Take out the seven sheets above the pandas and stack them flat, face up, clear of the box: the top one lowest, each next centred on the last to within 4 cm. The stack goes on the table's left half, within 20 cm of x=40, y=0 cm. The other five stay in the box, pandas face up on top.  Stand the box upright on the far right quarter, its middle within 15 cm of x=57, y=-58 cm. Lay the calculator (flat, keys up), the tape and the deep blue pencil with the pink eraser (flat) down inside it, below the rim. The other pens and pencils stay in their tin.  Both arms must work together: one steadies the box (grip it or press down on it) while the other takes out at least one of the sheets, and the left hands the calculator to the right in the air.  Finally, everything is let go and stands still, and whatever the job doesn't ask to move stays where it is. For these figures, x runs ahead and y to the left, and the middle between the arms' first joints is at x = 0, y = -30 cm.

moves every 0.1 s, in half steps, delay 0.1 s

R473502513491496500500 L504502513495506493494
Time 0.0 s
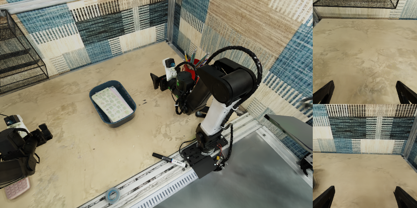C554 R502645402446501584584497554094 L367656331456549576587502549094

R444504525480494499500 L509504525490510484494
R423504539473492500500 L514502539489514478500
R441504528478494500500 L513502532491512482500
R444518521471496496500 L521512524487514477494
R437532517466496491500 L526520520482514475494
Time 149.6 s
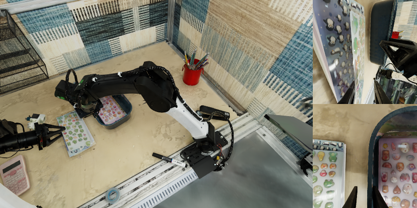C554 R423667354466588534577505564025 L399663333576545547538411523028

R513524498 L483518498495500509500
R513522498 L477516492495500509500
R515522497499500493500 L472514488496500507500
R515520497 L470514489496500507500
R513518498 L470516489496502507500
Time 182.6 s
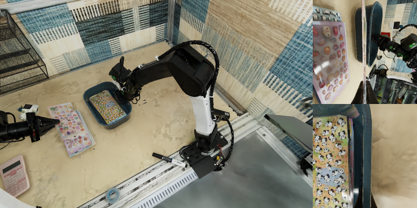C554 R456674374456586526575520563004 L398651335577542548535409522004

R499512497 L498520487509502491496
R499512497 L498524487505500491496
R497512496 L497528489500498491497
R499512497 L495522493499498493497
R499512497 L493516496
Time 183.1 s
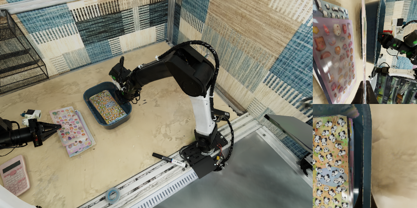C554 R456674374456586526575520563004 L398656334579539548535408518004

R499512497 L493516496501498494496
R497512496 L494516495499498493497
R497512496 L494516495498498495497
R499512497 L495514493498496495497
R499512497 L497508494498496495497
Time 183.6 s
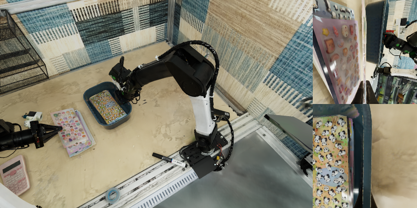C554 R456674374456586526575520563004 L397659334579539548535408517004

R499512497 L497504494497496494497
R499512497 L496500495497498492497
R499512497 L497498496497498492496
R497512496 L497498496497498492497
R497512496 L497494496497496494496
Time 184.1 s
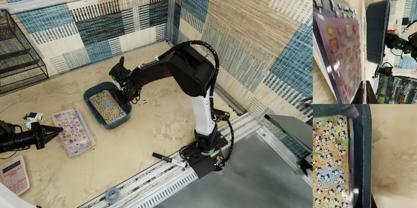C554 R456674374456586526575520563004 L397660333579539548535408517004

R499512497 L497494496497496494496
R499512497 L498494499497498494497
R499512497 L501496498497498494497
R499512497
R499512497
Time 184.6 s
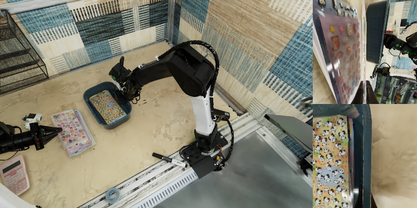C554 R456674374456586526575520563004 L397660333579537548532407519004

R499512497
R499512497
R499512497
R499512497 L499506502
R497512496 L499514502
R499512497 L501516503497500505514
R497512496 L504514505496500512506
R497512496 L508512506494502515512
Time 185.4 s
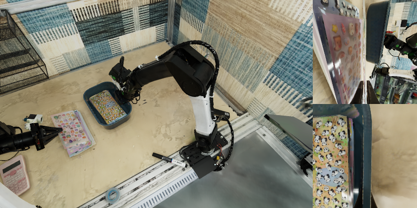C554 R456674374456586526575520563004 L397661333579537549531407520010

R499512497 L511512506493502519505
R499512497 L512506506492504523515
R499512497 L513504505493504526510
R497512496 L507502504495502522505
R497512496 L504504502497502519500
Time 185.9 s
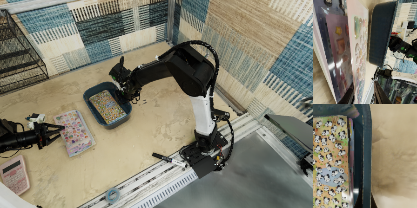C554 R456674374456586526575520563004 L398662334577544547536410525028

R500484500 L475504483499502515500
R503456504 L453504464500502513500
R500446504 L450502463501504512500
R504436522 L458478467499504511500
R507428539503500506496 L483454471498508508500
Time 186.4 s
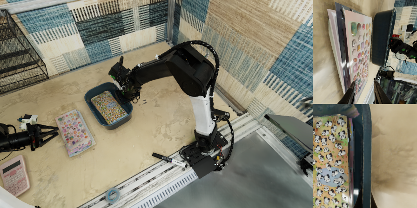C554 R459673373461589523576517563004 L389661331574546550538411526028

R509420552506498510496 L495428475496510507500
R504422549508500511497 L499438479498510508500
R506426562509498514497 L494438459501506523500
R506428575511498517497 L492442437501502537500
R499430572511496517497 L493454440500500538500
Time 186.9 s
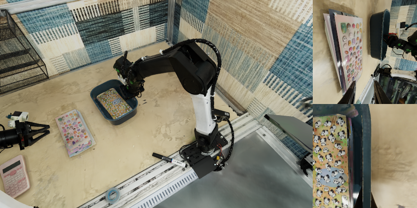C554 R466671379465591520577516562004 L388650327573548549542413524028

R501430584513498518497 L491460435500500543500
R498432591514496521496 L488474433498500546500
R484436578513494523497 L490488441495500540500
R487444581511492522496 L485490438495498545515
R495446588512492520496 L484492435496496547515
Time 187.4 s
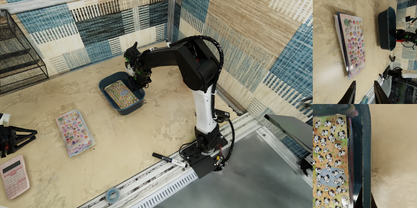C554 R474669391466591522579515560004 L385640317558562553559423524035

R489446578512492520497 L485500443494496542508
R492446584512494520497 L478504443496494547513
R497446589512494520496 L475512444496494552513
R490446580512492520497 L477516450495494545507
R495448583512492520497 L470518449495492549513
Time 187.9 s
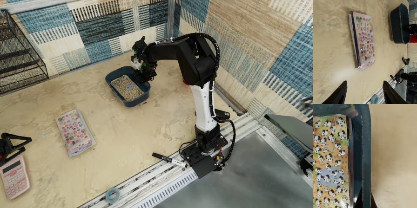C554 R480670403465591521578516560004 L384638306541573555572437530055

R501448589513492518496 L466524448493490553512
R492448579513492518496 L469528455492492545506
R500450586515494519496 L464532452492490550513
R505450590513494518496 L458538451493488553513
R497450580513494518496 L462536456493490548507
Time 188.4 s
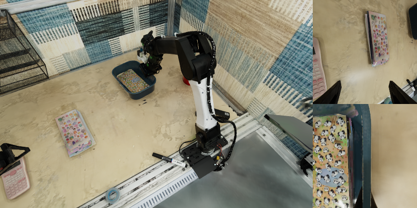C554 R486670413465591521578517560004 L382640297523580555580452536076

R498464582513494518497 L458540455492488550512
R503478581514494516497 L450546454491484556512
R497476571513494518497 L454542458491486547507
R488492557514494516496 L451540459490484549500
R488510545513496514496 L444536464492486550500
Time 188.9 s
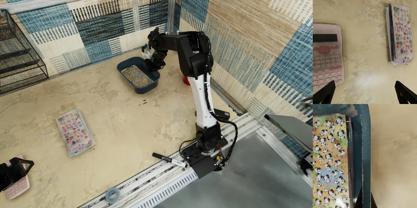C554 R490673424462590521577519561004 L380648288502585553584470546091

R486522540512496511497 L449544460490484549500
R488520532509498509496 L454526472492488541500
R493514521505498507496 L451516477493490539500
R493514521506498505496 L451514481495490536500
R493514521506498505496 L457518478494490533500
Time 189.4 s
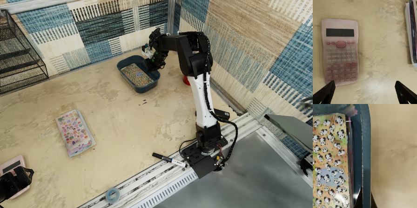C554 R490674427458588523576520562004 L377655282485586549584484552091

R493514521507498504496 L461516480493490530500
R493514521507498504496 L462510482493492530500
R493514521507500504496 L461508484493492530500
R493514521507500504496 L464508483494492529500
R493514521507500504496 L464508483494492529500
